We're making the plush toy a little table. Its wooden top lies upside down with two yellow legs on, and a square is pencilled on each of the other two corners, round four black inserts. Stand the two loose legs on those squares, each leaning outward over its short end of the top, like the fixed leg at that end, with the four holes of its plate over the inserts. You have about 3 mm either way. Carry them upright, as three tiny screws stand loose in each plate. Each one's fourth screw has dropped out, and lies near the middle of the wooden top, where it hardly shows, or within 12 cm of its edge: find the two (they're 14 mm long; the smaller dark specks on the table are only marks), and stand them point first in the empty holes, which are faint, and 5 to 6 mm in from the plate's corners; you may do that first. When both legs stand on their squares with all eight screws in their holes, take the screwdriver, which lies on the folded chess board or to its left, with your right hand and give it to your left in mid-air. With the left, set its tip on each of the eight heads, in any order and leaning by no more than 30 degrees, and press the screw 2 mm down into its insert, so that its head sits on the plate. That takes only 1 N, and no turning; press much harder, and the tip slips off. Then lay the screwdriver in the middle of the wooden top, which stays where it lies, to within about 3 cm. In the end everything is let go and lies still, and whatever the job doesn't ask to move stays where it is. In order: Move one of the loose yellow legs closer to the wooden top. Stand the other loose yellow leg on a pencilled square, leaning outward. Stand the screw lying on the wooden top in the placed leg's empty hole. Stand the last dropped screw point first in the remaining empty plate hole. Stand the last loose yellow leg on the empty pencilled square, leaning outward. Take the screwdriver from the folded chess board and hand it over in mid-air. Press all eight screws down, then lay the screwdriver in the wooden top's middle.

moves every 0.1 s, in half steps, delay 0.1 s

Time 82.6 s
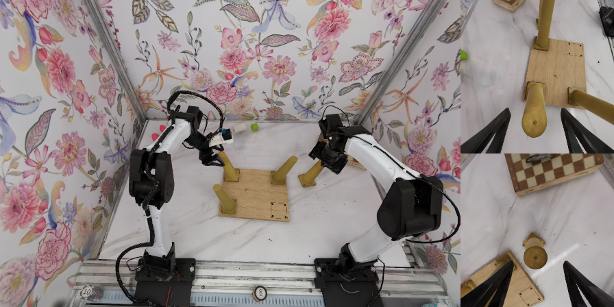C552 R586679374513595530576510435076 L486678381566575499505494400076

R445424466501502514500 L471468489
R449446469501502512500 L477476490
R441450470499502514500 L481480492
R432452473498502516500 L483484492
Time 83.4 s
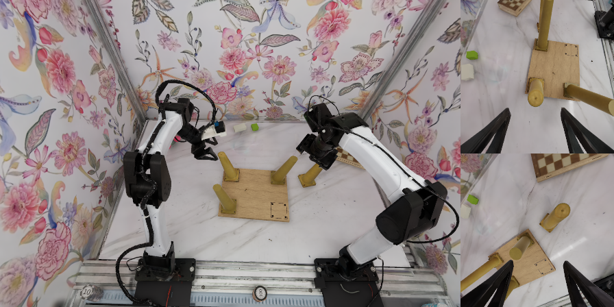C552 R564664368503595530576517437076 L479669382565576500506495400076

R412510491487498509460 L487494509492488497500
R414514493489496509460 L485492511490484495500
R414520495489496507464 L483492512490482495500
R440512496491498505485 L487498509490486497500
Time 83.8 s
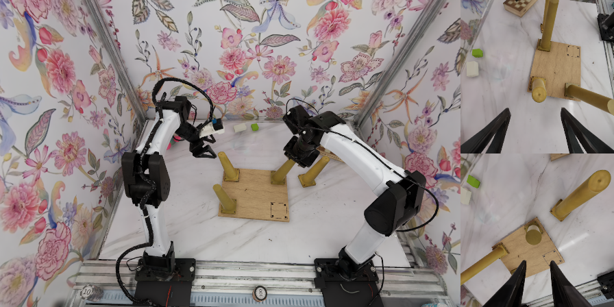C552 R552667367500597525578516439034 L478667383566575503510495401076

R442516498491498505492 L489496511490484497500
R440522498489498505500 L490494515492482495500
R426532496489496507500 L486494519490480495500
R440526496489496505500 L486498517492482497500
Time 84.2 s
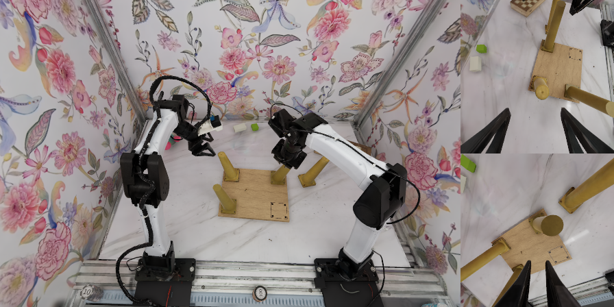C552 R543672367499598521579513441023 L477666384566575505517492402076

R442530496489498507500 L488496521492482497500
R439532502491500509500 L490498523492482497500
R428540501489498511500 L487498527492480497500
R440532500491498509500 L488506523494484497500
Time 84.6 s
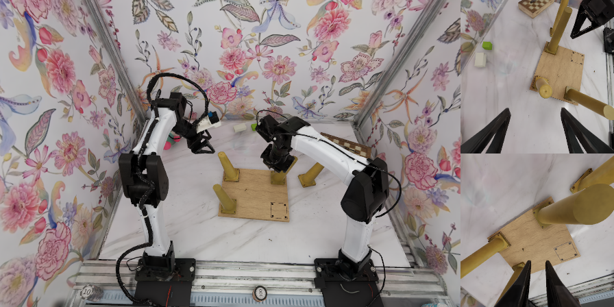C552 R533680366498599514581510442023 L476663386566575509525490404076

R440536500489500511500 L485510525492482499500
R439538502489502513500 L485512527492482499500
R429548503486502515500 L485510531492480499500
R444536500489502511500 L485512527494484499500
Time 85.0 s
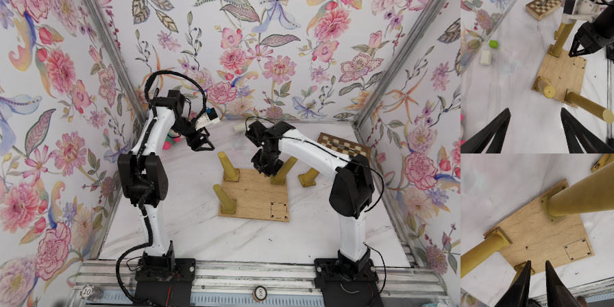C552 R526686366496600509581509441023 L475662388566574512531488406076

R446540498489502511500 L485516527494484499500
R450536501489504511500 L485518525494486501500
R449540503489504511500 L487518525494486501500
R452540501489502511500 L487516525494486501500
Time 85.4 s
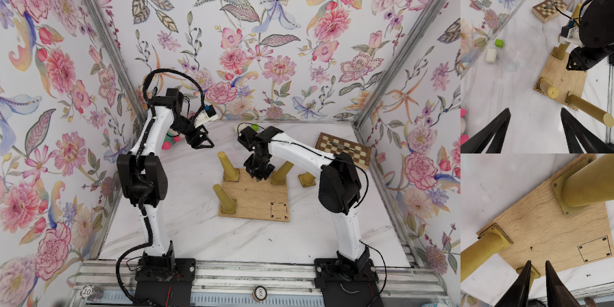C552 R519694366493600503580508440023 L474661390565574515536487408076

R466526499491502509500 L488518523494488499500
R472518497493502507500 L488520523496490500460
R474514499495502506500 L488520521496492500460
R476516498494500503500 L488520521496494502476
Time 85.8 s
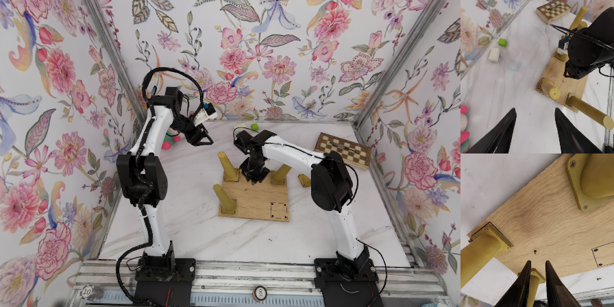C552 R516700365491600499579507439023 L474660391565574517539486409048

R478520498494500503500 L490520519496494502500
R480518498494500503500 L490522519496494502500
R482514498494500503500 L488528517492494501500
R482514496494500503500 L488528517492494501500
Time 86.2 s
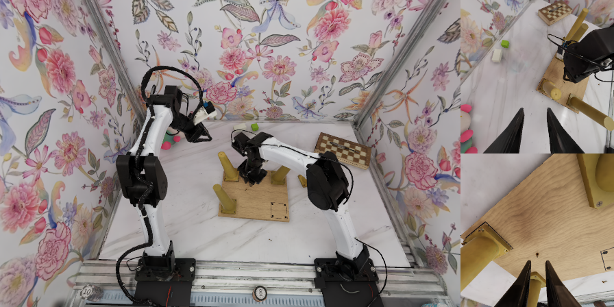C552 R514703365491600497579505439023 L473659392565574519540488409035

R482512496494500503500 L488528517492494501500
R486508497 L488532515492494501500
R488502499 L491532513492494501500
R488498499 L491532513492496501500
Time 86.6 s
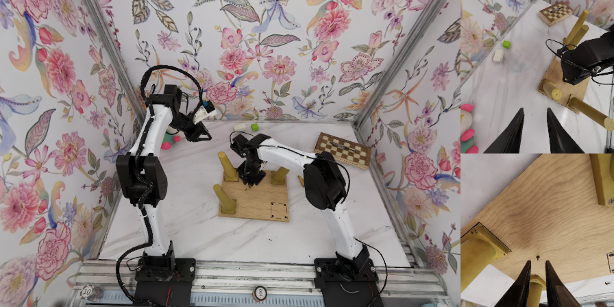C552 R513705365491600496579505439023 L473659392564574519541488410035

R490498499 L491534513492496501500
R490500499 L491530511494496501500
R490500499 L495520510
R492500497 L498508504
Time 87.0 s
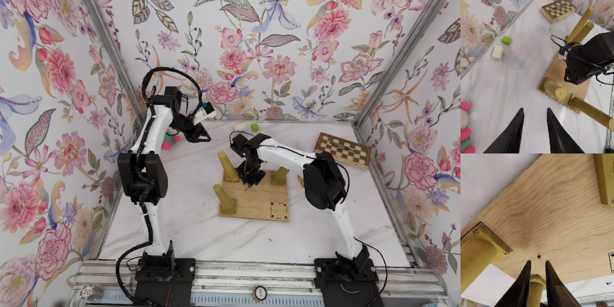C552 R512705365490599496579506439023 L472662394564575519543486411035

R496500496 L500506500
R500500496 L500506498
L500504496
R502500498
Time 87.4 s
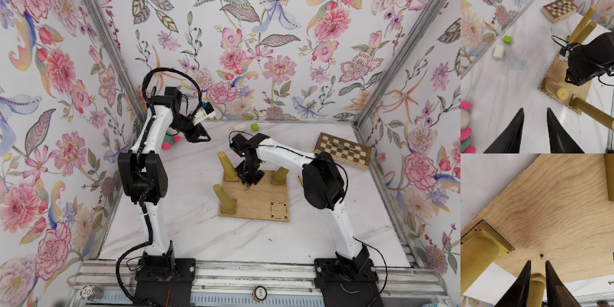C552 R511705365489599495579506439023 L472663394564575519543485411035

hold
hold
hold
R502506498500500498500
